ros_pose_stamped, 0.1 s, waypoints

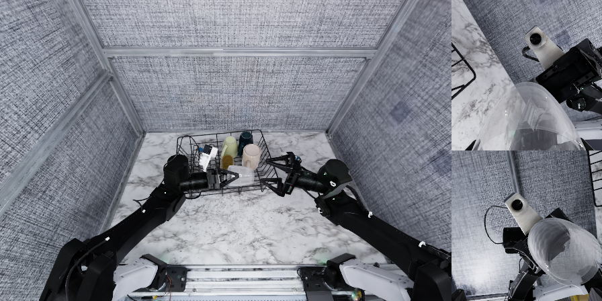R 262 -69 299, 26 97 2, -17 6 -98, 88. L 263 43 268, 21 -97 -11, -48 -21 85, 68. Camera -61 65 795, 64 0 -77, 0 -100 0
right_pose: {position: {x: 0.2616, y: -0.0692, z: 0.2991}, orientation: {x: -0.684, y: 0.153, z: -0.027, w: 0.713}}
right_gripper: {position: 0.0883}
left_pose: {position: {x: 0.2635, y: 0.0433, z: 0.2684}, orientation: {x: 0.736, y: -0.121, z: 0.247, w: 0.619}}
left_gripper: {position: 0.0676}

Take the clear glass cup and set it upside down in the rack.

right_pose: {position: {x: 0.2614, y: -0.0683, z: 0.2987}, orientation: {x: -0.682, y: 0.156, z: -0.027, w: 0.714}}
right_gripper: {position: 0.0879}
left_pose: {position: {x: 0.2755, y: 0.0453, z: 0.3044}, orientation: {x: 0.700, y: -0.152, z: 0.290, w: 0.634}}
left_gripper: {position: 0.0263}
